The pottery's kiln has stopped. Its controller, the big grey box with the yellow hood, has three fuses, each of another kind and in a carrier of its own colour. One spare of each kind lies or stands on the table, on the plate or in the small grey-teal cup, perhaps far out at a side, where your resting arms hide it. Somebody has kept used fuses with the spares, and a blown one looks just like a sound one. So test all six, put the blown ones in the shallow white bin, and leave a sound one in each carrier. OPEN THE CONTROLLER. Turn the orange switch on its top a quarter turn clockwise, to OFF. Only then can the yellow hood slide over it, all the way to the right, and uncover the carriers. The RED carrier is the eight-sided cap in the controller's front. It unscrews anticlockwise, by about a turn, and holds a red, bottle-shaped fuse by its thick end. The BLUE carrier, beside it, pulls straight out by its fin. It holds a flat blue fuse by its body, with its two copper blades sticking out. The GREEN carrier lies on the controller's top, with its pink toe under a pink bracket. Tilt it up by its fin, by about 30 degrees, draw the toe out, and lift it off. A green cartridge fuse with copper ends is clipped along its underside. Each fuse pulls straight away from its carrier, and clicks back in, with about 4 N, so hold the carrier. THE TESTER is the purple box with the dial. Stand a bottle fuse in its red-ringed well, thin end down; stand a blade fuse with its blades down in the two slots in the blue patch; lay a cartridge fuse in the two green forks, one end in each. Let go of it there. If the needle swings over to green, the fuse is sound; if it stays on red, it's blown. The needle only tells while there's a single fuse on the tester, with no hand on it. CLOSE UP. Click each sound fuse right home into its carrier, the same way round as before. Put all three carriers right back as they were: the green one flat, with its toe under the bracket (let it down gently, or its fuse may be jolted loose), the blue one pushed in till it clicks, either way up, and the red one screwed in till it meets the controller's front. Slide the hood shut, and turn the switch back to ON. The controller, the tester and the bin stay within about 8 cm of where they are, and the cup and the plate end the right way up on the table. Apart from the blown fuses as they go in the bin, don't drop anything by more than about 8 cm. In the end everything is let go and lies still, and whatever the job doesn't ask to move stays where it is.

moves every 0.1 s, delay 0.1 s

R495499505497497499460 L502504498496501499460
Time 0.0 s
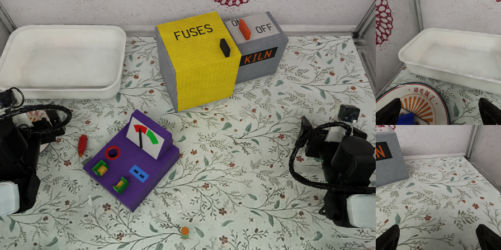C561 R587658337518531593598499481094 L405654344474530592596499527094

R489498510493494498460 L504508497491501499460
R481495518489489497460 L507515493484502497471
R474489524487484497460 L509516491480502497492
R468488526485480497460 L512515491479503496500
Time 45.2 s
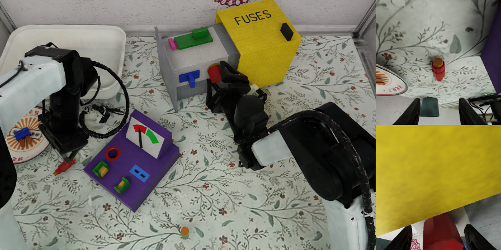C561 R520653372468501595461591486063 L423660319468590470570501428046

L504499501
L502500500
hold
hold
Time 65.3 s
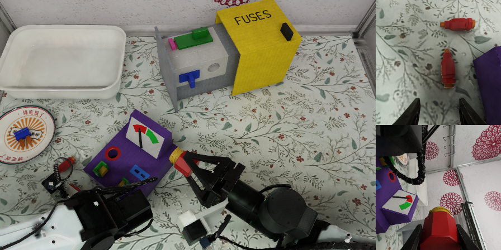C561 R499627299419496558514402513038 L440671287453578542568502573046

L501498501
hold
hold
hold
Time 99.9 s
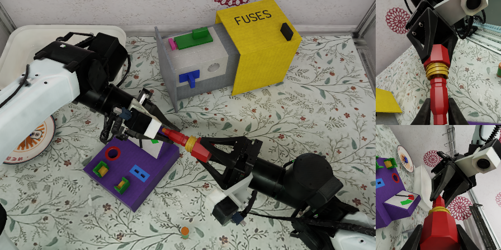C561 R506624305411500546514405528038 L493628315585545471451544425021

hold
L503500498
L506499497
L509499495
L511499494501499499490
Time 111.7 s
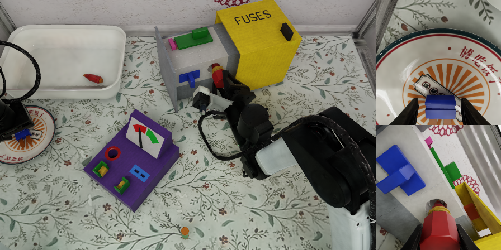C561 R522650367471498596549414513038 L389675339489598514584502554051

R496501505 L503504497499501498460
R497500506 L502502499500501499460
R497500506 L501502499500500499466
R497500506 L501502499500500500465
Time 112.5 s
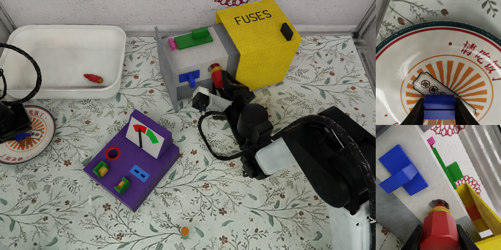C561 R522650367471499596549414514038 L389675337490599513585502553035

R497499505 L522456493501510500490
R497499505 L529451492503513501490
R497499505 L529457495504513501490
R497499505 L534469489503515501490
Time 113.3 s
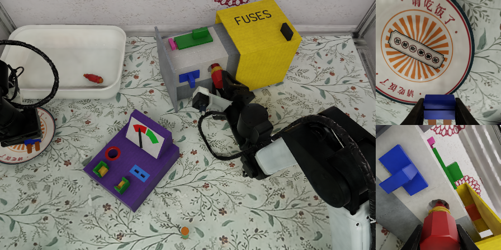C561 R522650367471499596549414514038 L404664328494599512595501532035

R497499505 L530496484504516501490
R497499505 L529501487505517501490
R497499505 L526506490507516501490
R497499506 L523507491507515501490
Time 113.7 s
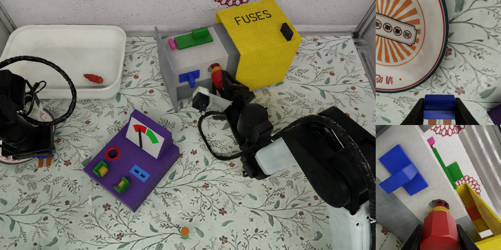C561 R522650367471499596549414514038 L413668320497599511599501516035

R497499505 L520511494506513501490
R497499505 L516514499507511500490
R497499505 L512514504507508500490
R497499506 L508511507507505500490
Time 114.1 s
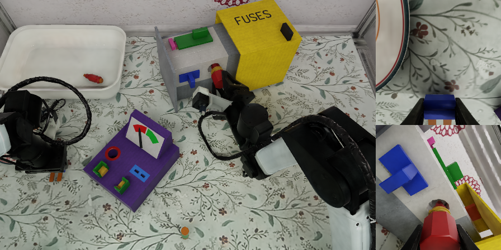C561 R522650367471499596549414514038 L418676313498599510600501504035

R497499505 L505502512507503501490
R497499505 L505501510506502500490
R497499505 L505501510505502500490
R497499505 L505501510505502500490
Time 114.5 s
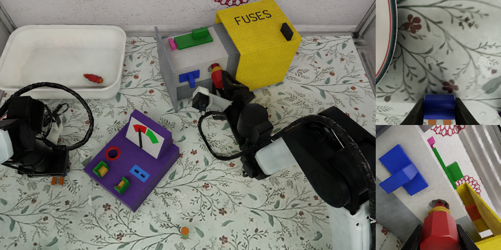C561 R522650367471499596549414514038 L418677313498599512600501502036

R497499505 L505501510504502500527
R497499505 L505501509504502500527
R497499505 L505500508504502500524
R497499506 L503497505
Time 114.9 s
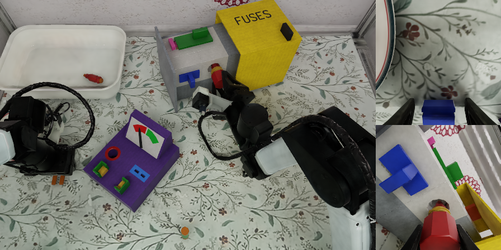C561 R522650367471499596549414514038 L419678315498599515600501501060

R497499505 L502493499499501500500
R497499505 L501488495497500500500
R497499505 L501484492492500500500
R497499505 L500480490488500500500
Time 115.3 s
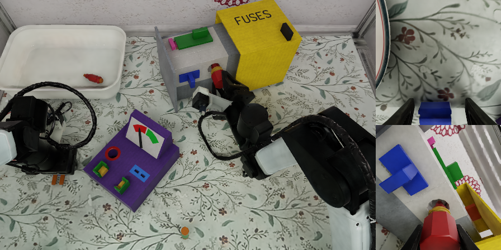C561 R522650367471499596549414514038 L420677315499599515600501500061

R497499505 L500482492483500500500
R497499505 L500489489477499499500
R497499505 L500494486472499500500
R497499506 L499493484470499500500
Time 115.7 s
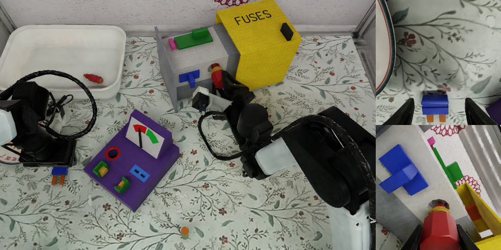C561 R522650367471499596549414514038 L420673316499600502600501499061

R497499505 L499492487472499500500
R497499505 L498492489473499501500
R497499505 L498495489478499502500
R497499506 L498497488482499502500
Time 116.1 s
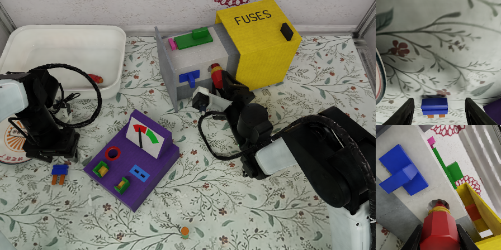C561 R522650367471499596549414514038 L420674319500598480600499499061

R497499505 L498498487486499502500
R497499505 L497496488489498502500
R497499505 L497496489492498502500
R497499505 L497497488493499502500
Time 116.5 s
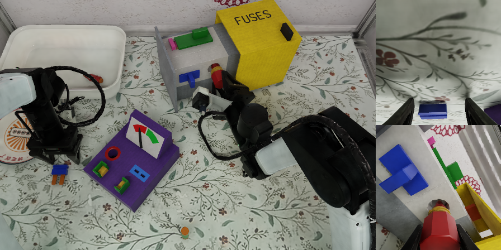C561 R522650367471499596549414514038 L420676318501596470600499498061

R497499505 L497499488493499502500
R497499505 L497499488493499502500
R497499506 L497499488493499502500
R497499505 L497499488493499502500
R497499506 L497499488493499502500
R497499505 L497499488493499502500
R497499505 L497499488493499502500
R497499505 L497499488493499502500
R497499505 L497499490494499502500
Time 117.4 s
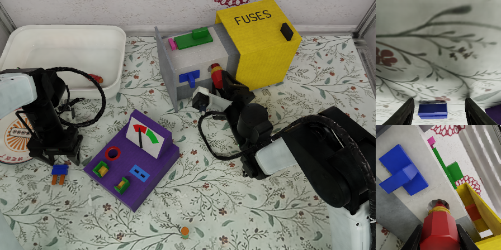C561 R522650367471499596549414514038 L420676317500595469600499499061

R497499505 L498499492495499501500
R497499505 L498499494497499501500
R497499505 L498499497
R497499505
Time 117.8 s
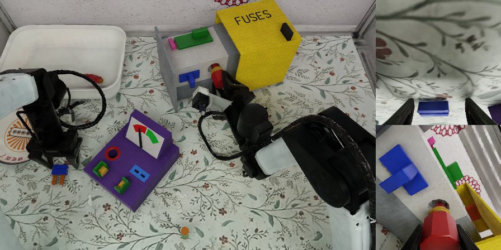C561 R522650367471499596549414514038 L420676315499593464600500499061

R497499505
R497499506
R497499505
R497499507 L498499498
R496499508 L496499495500499499500
R495499509 L495499493500499499489
R495499511500499500490 L494498491501499498489
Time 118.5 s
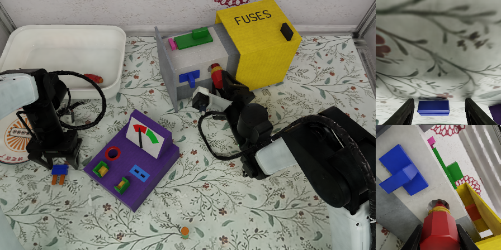C561 R522650367470499596549414514038 L420676315499593464600501499059

R495499510 L495498493501499498493
R500500500 L500500500500500500500
R500500500 L500500500
L500500502
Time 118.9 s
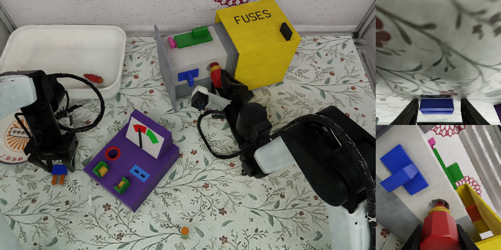C561 R521650368470498595549414514038 L419676313499592462600501500051

L499500502
R499500503 L500500502
R498500506 L500500502
R497500507 L500500502
R497500507 L500500502
R497500507 L500500502
R497500507 L500500502
R497500507 L500500502
R497500507 L500500502
R497500507 L500500502
R497500507 L500500502
R497500507 L500500502
R497500507 L500500502
R497500507 L500500502
R497500507 L500500502
R497500507
R497500507
R497500507
R497500507
R499500503500498500490 L499499502
R500501499501496500490 L497498502
R500501498503494501490 L497498501
R500501498504493501490 L498498500
R500501498503494501490 L498498499
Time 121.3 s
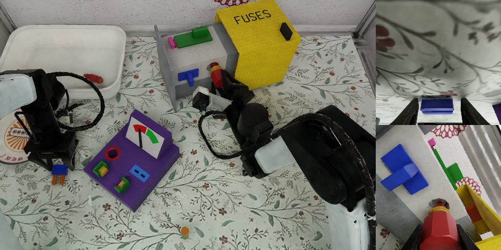C561 R521651368468497595549414514038 L419676314499593463600501499051

R499500498501496500490 L498499499
R498497497501497500490 L498499498499499500460
R498497497 L498499498499499500460
R499497498 L498499498499499500466
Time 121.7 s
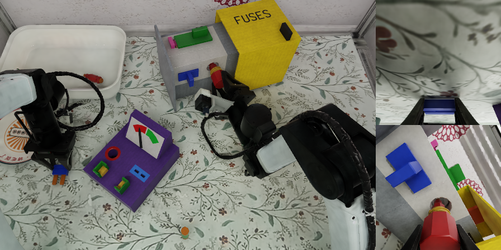C561 R521652368465496594549414515038 L419676314499593463600501499035

R500497498 L499499498499499500465
R500497498 L500490498499500500465
R500497498 L501482497
R501498498 L506468495500503500490
